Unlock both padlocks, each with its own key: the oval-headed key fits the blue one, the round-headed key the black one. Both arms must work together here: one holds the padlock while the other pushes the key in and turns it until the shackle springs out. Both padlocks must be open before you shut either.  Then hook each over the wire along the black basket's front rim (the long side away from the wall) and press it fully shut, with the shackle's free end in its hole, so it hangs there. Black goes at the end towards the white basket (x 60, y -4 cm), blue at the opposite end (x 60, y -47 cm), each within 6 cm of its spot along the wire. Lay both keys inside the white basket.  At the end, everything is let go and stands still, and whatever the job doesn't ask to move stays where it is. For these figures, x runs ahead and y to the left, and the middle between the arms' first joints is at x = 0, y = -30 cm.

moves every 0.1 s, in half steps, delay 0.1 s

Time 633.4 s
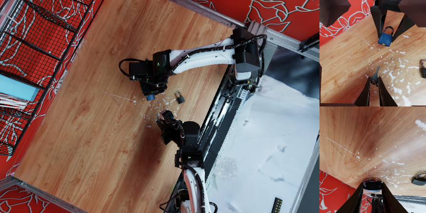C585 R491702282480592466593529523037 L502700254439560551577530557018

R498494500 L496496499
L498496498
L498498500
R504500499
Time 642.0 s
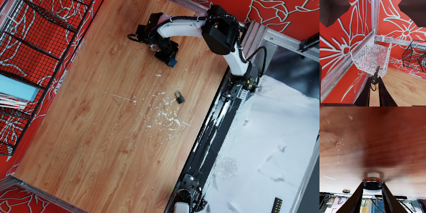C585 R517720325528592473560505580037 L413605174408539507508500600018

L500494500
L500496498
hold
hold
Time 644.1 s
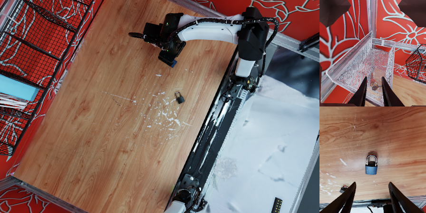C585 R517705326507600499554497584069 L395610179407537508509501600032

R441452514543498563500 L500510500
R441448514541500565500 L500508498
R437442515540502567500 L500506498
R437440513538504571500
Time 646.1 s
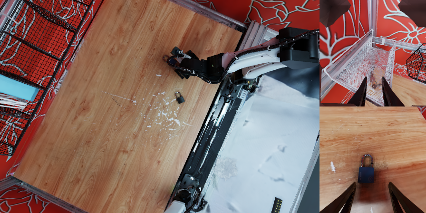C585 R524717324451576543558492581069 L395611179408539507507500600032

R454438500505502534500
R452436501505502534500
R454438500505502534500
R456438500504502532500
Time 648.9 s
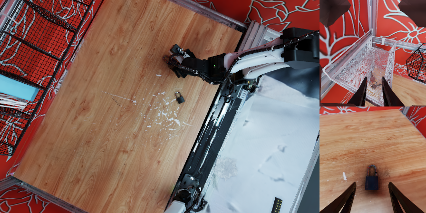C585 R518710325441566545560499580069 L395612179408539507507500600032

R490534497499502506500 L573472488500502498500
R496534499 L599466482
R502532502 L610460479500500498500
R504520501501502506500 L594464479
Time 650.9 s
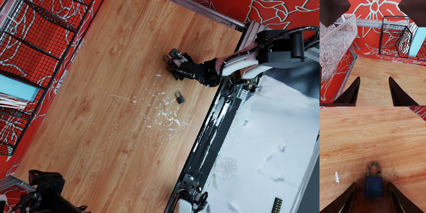C585 R517719324439565546560500580069 L415627213418549528531497595064

R504504499 L518522558500504502500
R504504499 L517512548
R504504499 L518512546502504502500
R504504499 L518514546502502502500
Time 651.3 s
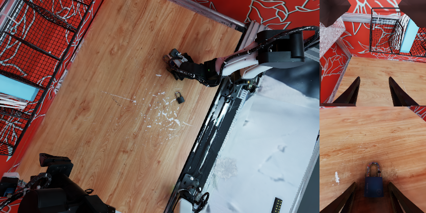C585 R517719324439565546560500580069 L417633224420551533536497593064

R504504499 L522524558500504502500
R504504499 L521518548500504502500
R504504499 L522520545500504502500
R504504499 L522522545500502502500
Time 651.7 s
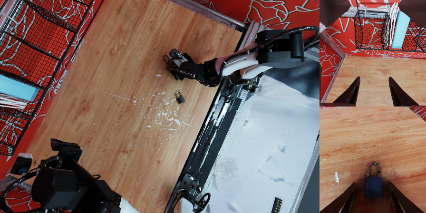C585 R517719324439565546560500580069 L421638233423552538542496591064

R504504499 L528530555500504500500
R504504499 L524520543
R504504499 L526518543500502502500
R504504499 L526526543500502500500
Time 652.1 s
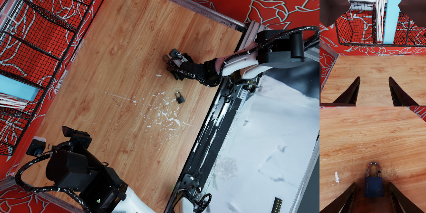C585 R517719324439565546560500580069 L426643242426553542547496588064

R504504499 L533536550500504498500
R504504499 L528528541
R504504499 L530528540500502500500
R504504499 L532532540498502500500
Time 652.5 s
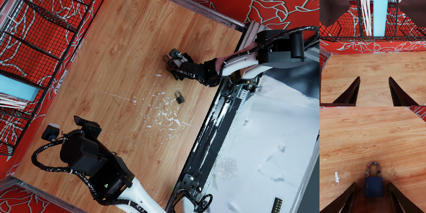C585 R517719324439565546560500580069 L432649251429554546552495586064

R504504499 L541538547498504500500
R504504499 L533528538
R504504499 L533528536498502500500
R504504499 L535530536498502500500
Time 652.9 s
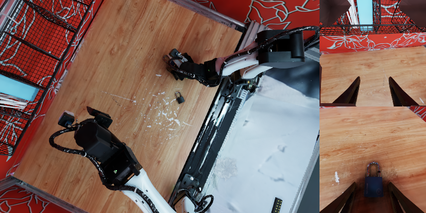C585 R517719324440565546560500580069 L439655259433556549556495582064

R504504499 L544538540498504500500
R502504500 L537532531
R502504500 L538532529498502500500
R502504500 L540532529498502502500
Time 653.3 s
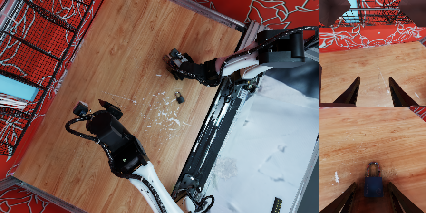C585 R517719324440565546560500580069 L446661266437557553561495579064

R502504500 L551538535498504500500
R502504500 L542528529
R502504500 L542526527498502502500
R502504500 L543528522498502502500
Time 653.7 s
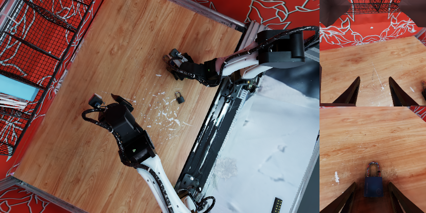C585 R517719324440565546560500580069 L455667272441558556566495575064

R502504500 L554540525498504500500
R502504500 L543530520
R502504500 L545528520498502502500
R502504500 L547530518498502502500
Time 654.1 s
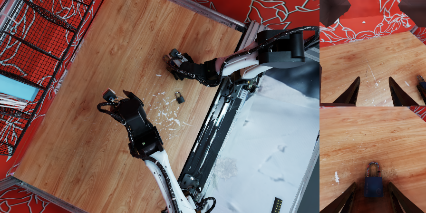C585 R517719324440565546560500580069 L464673276444559558570495572064

R502504500 L557538518498504502500
R502504500 L546530514
R502504500 L546530512498502502500
R502504500 L548530512498502502500
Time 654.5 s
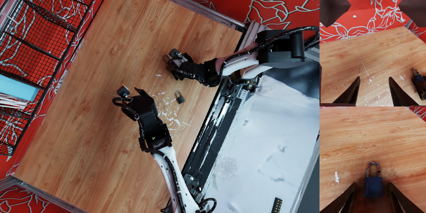C585 R517719324440565546560500580069 L474679280448560561574495567064

R502504500 L560538512496504503500
R502504500 L547532508
R502504500 L549532505496502503500
R502504500 L547532502496500503500
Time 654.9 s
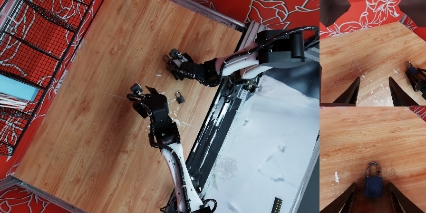C585 R517719324440565546560500580069 L484685283453561563578496563064

R502504500 L550534499496502503500
R502504500 L544530500
R502504500 L536526499496500503500
R502504500 L524520497498498502500
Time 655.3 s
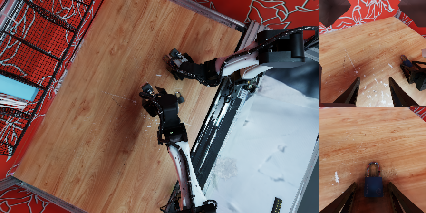C585 R517719324440565546560500580069 L493690284456562565581496559064

R502504500 L521518493
R502504500 L517516492497498505500
R502504500 L515512492497498505500
R502504500 L509510495497496505500
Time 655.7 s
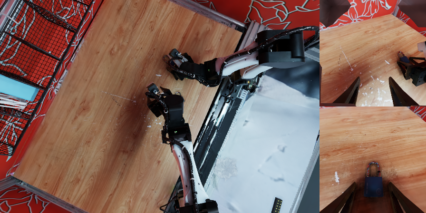C585 R517719324440565546560500580069 L498693284458562566582496557064

R502504500 L509510493497496505500
R502504500 L509512493497496505500
R502504500 L509514491496496503500
R502504500 L505512491496496503500
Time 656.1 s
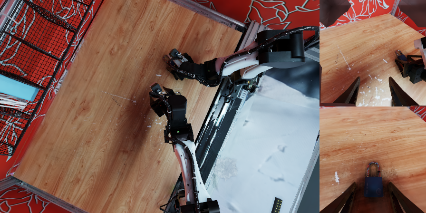C585 R517719324440565546560500580069 L500694284459562566583496555064

R502504500 L499508492496494503500
R502504500 L495506493497494505500
R502504500 L495506491497494505500
R502504500 L495506491497494505500
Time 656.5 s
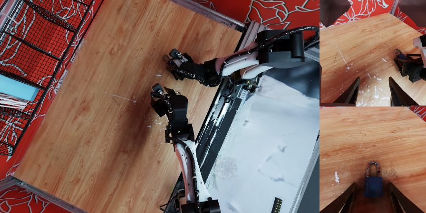C585 R517719324440565546560500580069 L501695284459562567583496555064

R502504500 L495506491496494503500
R502504500 L495504493496496503500
R502504500 L495504493
R502504500 L497504494
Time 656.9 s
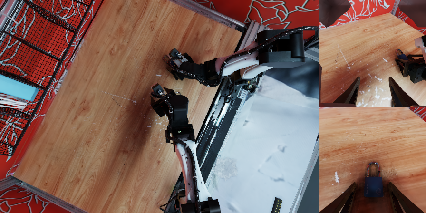C585 R517719324440565546560500580069 L501695284457562566582497557064

R502504500 L499504496
R502504500 L501504496
R502504500 L501504496
R502504500 L502504498
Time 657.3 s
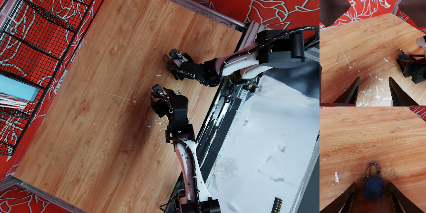C585 R517719324440565546560500580069 L501695283456562565582498557064

R502504500
R502504500
R502504500500500498460
R502504500500500498460
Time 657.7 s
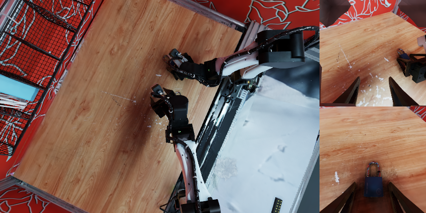C585 R517719324440565546560500580060 L501695283456563565582498557064

R502504502500500498460
R502504502498500498463
R502504502498500498463
R502504500500500498463
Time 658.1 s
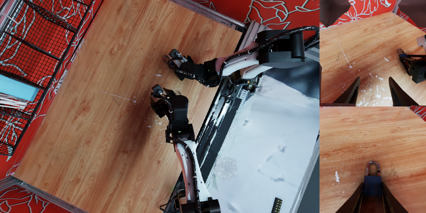C585 R517719324440565546560500580037 L501695283456563565582498557064

R502504498
R502504500
R502504502
R502504502
R502504502
R502504502
R502504502
R502504502
R512504502499500492490 L516506500
R520504501500500486490 L530514500500502500500
R512484498501498490490 L556522498500508500500
R499464496499496496490 L570524496502510502500
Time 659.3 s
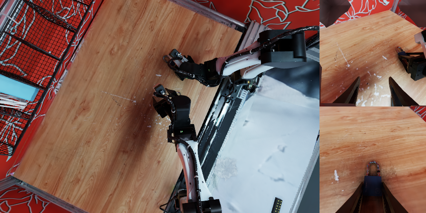C585 R518719324442567546560497580037 L505697283458564565584499555064

R490454497 L562516498504508501500
R459432498498494512490 L558520496504506501500
R427412498497494525490 L552522493504506501500
R407398499497492535490 L547528490504504501500
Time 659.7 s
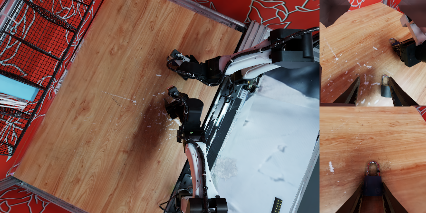C585 R522718324449573545557489582037 L517703281464566567588500548064

R387386503496492541490 L543532488500504502500
R382384508496494543490 L537528489500504502500
R376382509496494543490 L531524490501504504500
R374384507496492543490 L515512494
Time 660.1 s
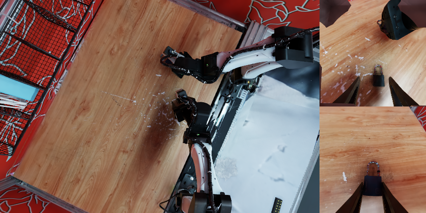C585 R513710324445572542554492584037 L526709278469568566591501542064

R376386509496492541490 L502502500505496503500
R378384511496492543490 L493492505506494501500
R378380511498490543490 L491490507506494501500
R378378511498490543490 L491492505506494501500
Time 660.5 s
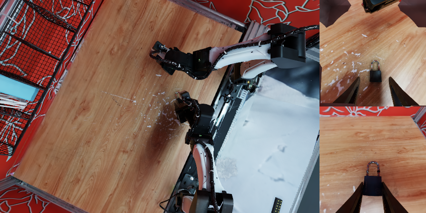C585 R501703325440570539551496586037 L528711277469568567592502540064

R400394508498492541490 L491492505506494501500
R402392507498494541490 L490494503504496501500
R400388510498494541490 L492496501
R385374512498492545490 L496500501
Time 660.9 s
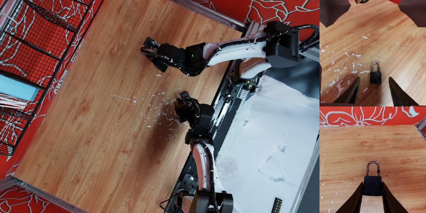C585 R492697326436568536548499588037 L528710277468566568591501542064

R399382512498494545490
R403380511498494545490
R401380512498494543490
R411388510500494540490
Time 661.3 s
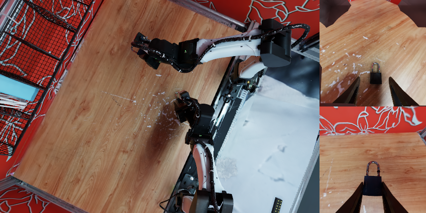C585 R482691327432566533545502589037 L528710277468566568591501542064

R403378513500494542490
R405376513500494542490
R393366517500494542490
R411376514500496542490
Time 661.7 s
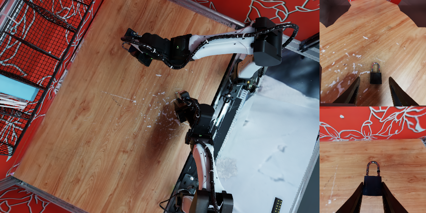C585 R473686328430564531543503590037 L528710277468566568591501542064

R413372514500494540490
R425382512499496538490
R421368515499496538490
R429362516499498538490
